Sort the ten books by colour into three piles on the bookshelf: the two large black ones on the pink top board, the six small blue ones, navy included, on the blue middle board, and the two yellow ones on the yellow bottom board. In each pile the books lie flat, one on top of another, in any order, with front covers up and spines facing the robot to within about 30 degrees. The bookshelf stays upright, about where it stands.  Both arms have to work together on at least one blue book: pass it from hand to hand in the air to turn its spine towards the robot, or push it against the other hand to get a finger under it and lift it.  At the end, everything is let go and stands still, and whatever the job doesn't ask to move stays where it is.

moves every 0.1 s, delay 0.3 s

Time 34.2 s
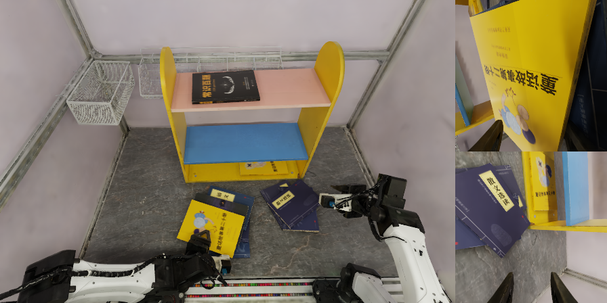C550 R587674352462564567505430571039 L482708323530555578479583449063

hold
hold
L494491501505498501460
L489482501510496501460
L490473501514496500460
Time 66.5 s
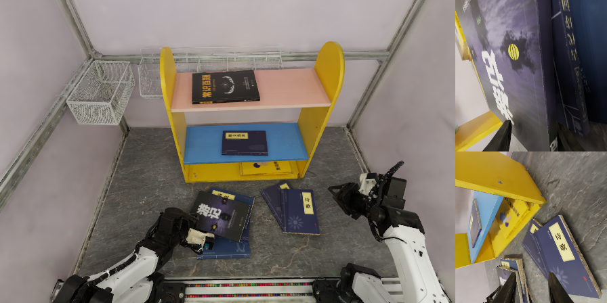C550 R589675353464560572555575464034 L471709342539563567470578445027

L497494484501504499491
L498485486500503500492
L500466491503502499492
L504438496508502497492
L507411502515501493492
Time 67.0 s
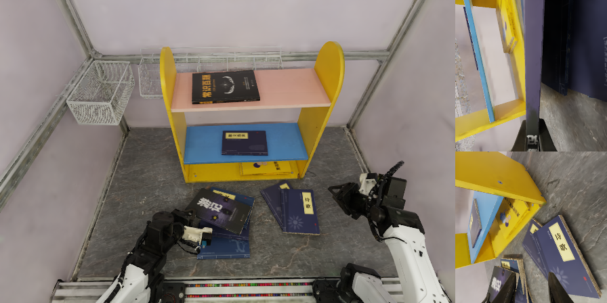C550 R589675353464560572555575464034 L471694342544544579480590461009

L509393503521501490492
L508389502522500489492
L505390499522499488492
L503390498521498488492
L502389500521497487492
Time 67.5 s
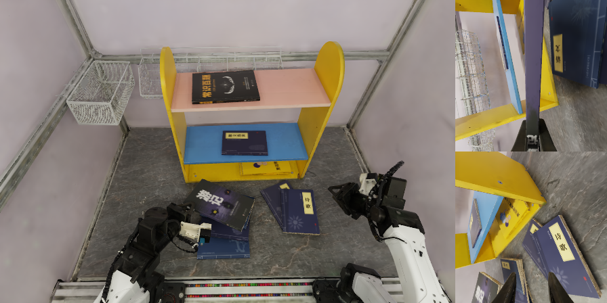C550 R589675353464560572555575464034 L473670341547533582482594472009

L501388502521496487492
L501392510519495487492
L500396517518494488492
L500411521515493489492
L500424521514494490492
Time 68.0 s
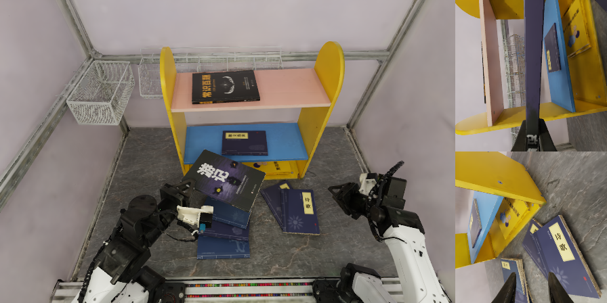C550 R589675353464560572555575464034 L477636342550514585490599490009

L496441511513495491492
L494451502513497491492
L493456495512498491492
L493455493513499491492
L493455493513499491492
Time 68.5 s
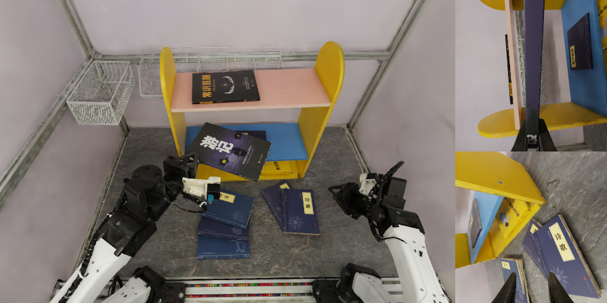C550 R589675353464560572555575464034 L480624351545512588491599491009

L493455493513499491492
L494458493512499491492
L495468495510499493492
L498483498505500496492
L500496501
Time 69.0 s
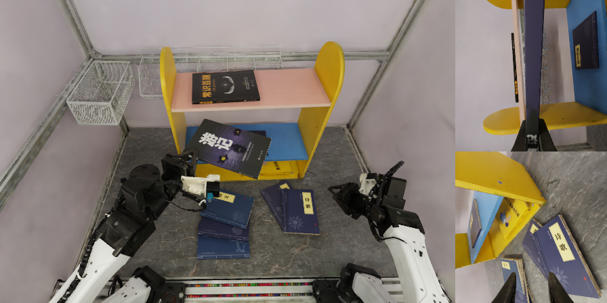C550 R589675353464560572555575464034 L479617350545505589495600497009

L501503503
L501504502
L500503501
hold
L500502500
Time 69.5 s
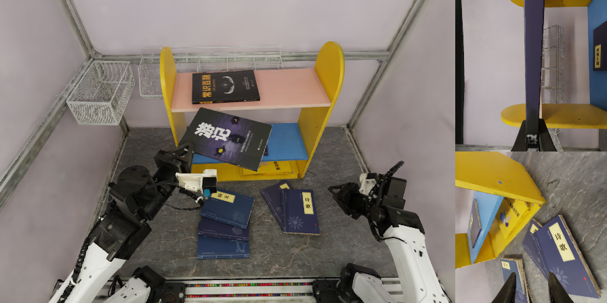C550 R589675353464560572555575464034 L477612349545497589499600503009

L501502500
L501502500
L501502500
L501502499
hold
L501502500
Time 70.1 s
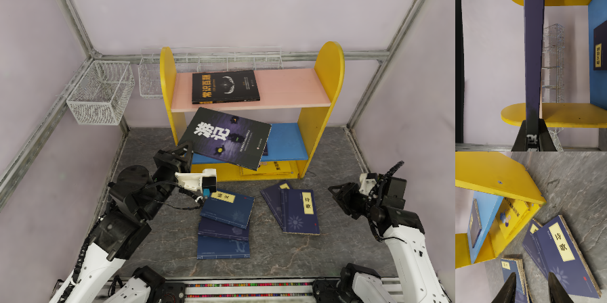C550 R589675353464560572555575464034 L477612349545497590500600503009

L501502500
hold
hold
hold
hold
hold
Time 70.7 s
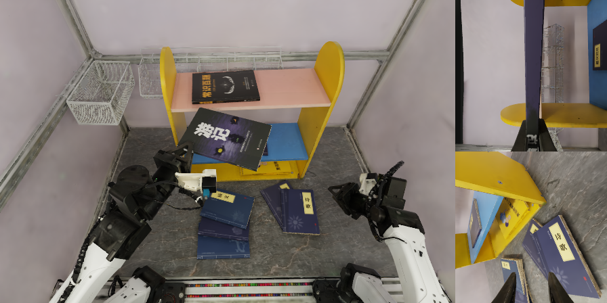C550 R589675353464560572555575464034 L477612349545498589499600503009

hold
L498485515504494498492
L495471531507489496492
L497468554506484497492
L497471570504480498492
L495479579501478499492
L494487581499477500492
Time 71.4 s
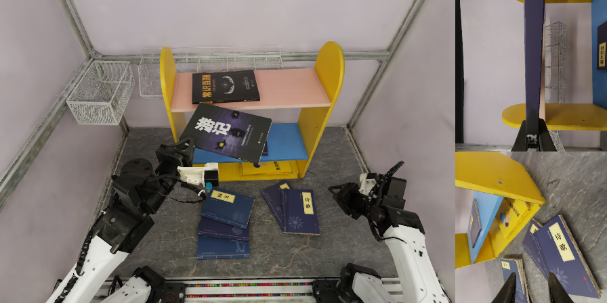C550 R589675353464560572555575464034 L479608357540497591500600503009

L494491573499478500492
L495490567501480500492
L497487546502485499492
L498487529502489498492
L495495513501492499492
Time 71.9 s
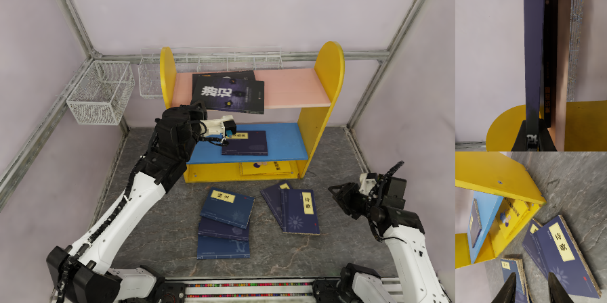C550 R589675353464560572555575464034 L482607390518505598496600496009

L494505506499495499492
L494510503498496500492
L497510503498497500492
L498510502498498501492
L498510502
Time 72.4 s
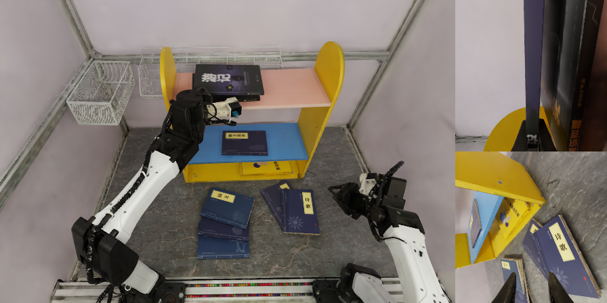C550 R589675353464560572555575464034 L482605398510504599497600497009

L498510503
L498510502
L499510502
L499509502
L499506502
L500502501
hold
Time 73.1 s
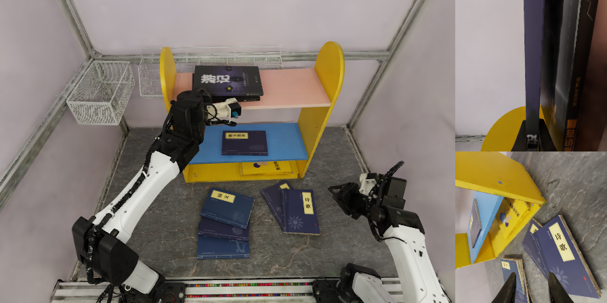C550 R589675353464560572555575464034 L482607398508505600497600495009

hold
R500500500500500500524 L498513499488499494534
R500500500500500500524 L497524498476498487534
R500500500500500500513 L496521497471497484524
L496533497466496485500
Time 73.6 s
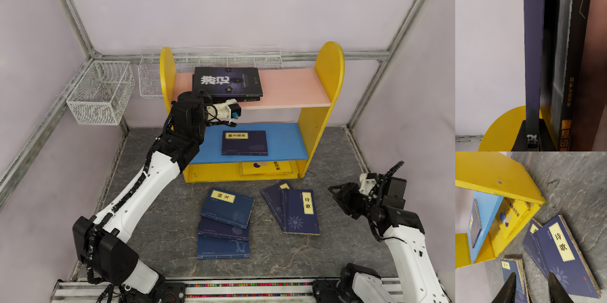C550 R589675353464560572555575464045 L481608399508506599498600494018

L495531496467496487500
L495526493470496488500
L495525492473497490500
L496525490475497491500
R493501504502496501500 L497516489481498493500
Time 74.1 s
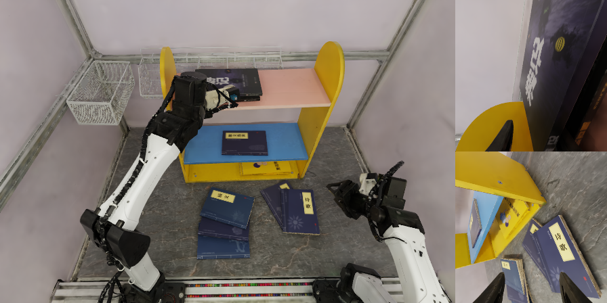C550 R589675353464560572555575464058 L480605401505529596522593471042

R485502507503492502500 L497506489487498495500
R474506511503487504500 L499503480491501497500
R465511512502483505500 L501501472494503499500
R459518511500481506500 L505513464493508502500
R457520510500480507500 L506517459494511504500
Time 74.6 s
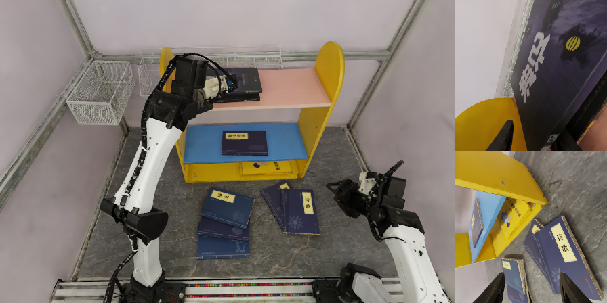C550 R587674354461558572556577468058 L479604400505540592535585461042

R456520509500480507500 L509527458494516506500
R456517509501480507500 L512540465493520509500
R455518507501480507500 L515552476494522511500
R455518506501480508500 L517558481495524511500
R455519504500481508500 L518565483497526511500
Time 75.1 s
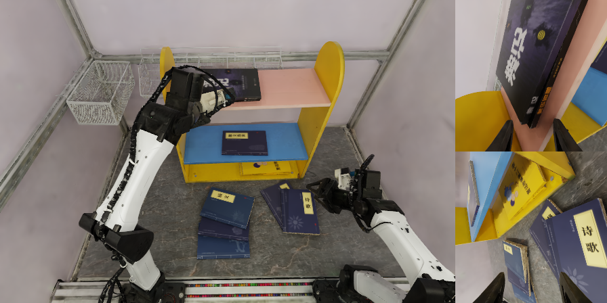C550 R572683358441558556557579478058 L479613388511547587529583452041

R455518503499481508500 L520588480491529514500
R454517502499482508500 L520609479487530518500
R454515503500482509500 L519596484493529515500
R454511505501482510500 L515575485501528511500
R454509508502483511500 L514561486506528508500
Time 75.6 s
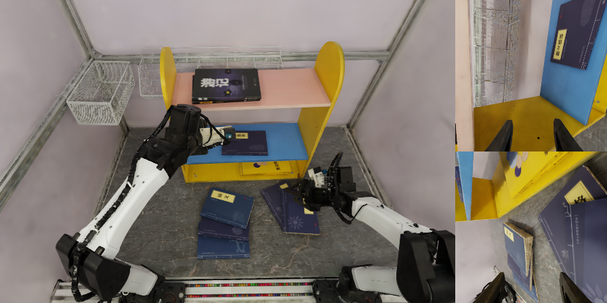C550 R555693360426556537555582486058 L483643381526556579505580441042

R456510507501484511500 L514557487509529507500
R458514504500485510500 L515559487511529507500
R465515501499487510500 L511564483509528507500
R470514499499488509500 L509569479507526507500
R478509499499490508500 L502561476502522506500
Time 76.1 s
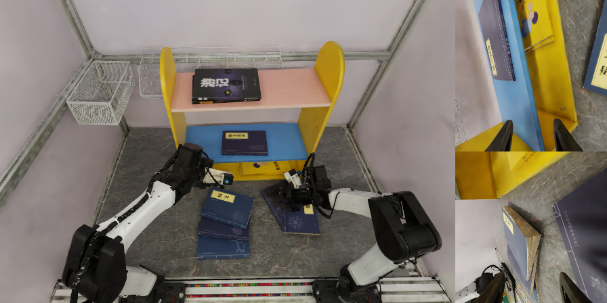C550 R539702361416550519550586493058 L485678374538563568478577440042

R482505499498492507500 L498552473499518505500
R488501499499494506500 L500525482500513502500
R491499497499495505500 L504510489501510501500
R493499496499496503500 L506504493500508501500
R494499496499497503500 L504507492498507501500
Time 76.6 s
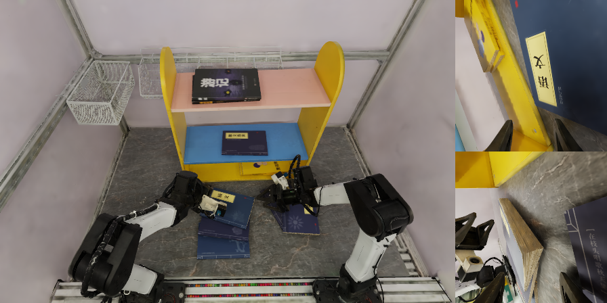C550 R532708362411545510545589495058 L483701366546565560462576447042

R495500496499497502500 L503509490496506501500
R495501495499497502500 L502510489496506502500
R496502496499498502500 L501511490496504502500
R497501497 L500510491495503502500
R498500499 L499509493496502501500
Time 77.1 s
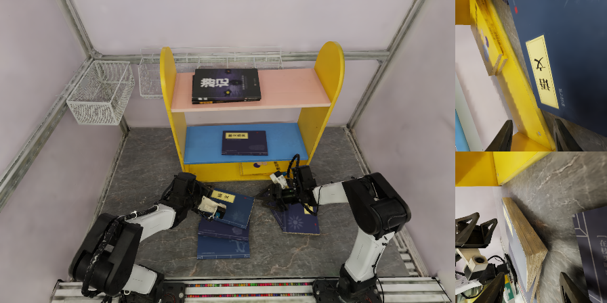C550 R532708362410543508543590496058 L485700366550562561461578452042

L499505495497501501500
L499502498
R501502499
R501502499
R501502498
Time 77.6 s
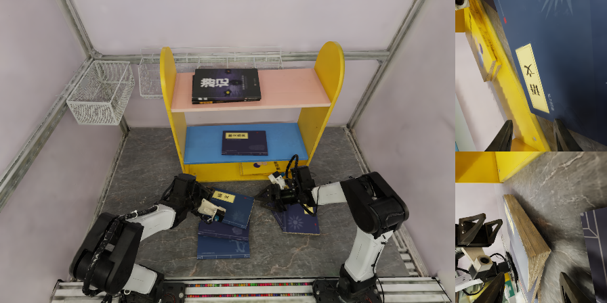C550 R530707362409542507541591496058 L485703364551565556458576450042

R501502498
R501502498
R501502498
R501502498
R501502499
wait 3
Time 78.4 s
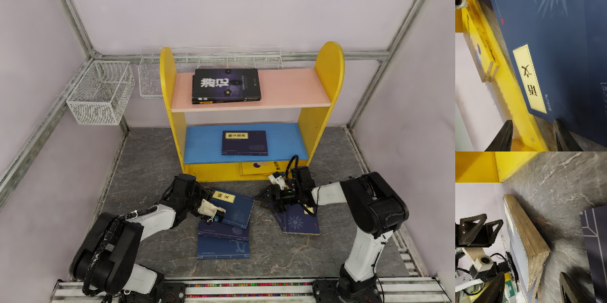C550 R531708361409542507541591496058 L485703364550566556458575450042

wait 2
R500503500
R500506500
R500507500
R500507501
R500507501
R500507501
R500500500
R500500500500500500500
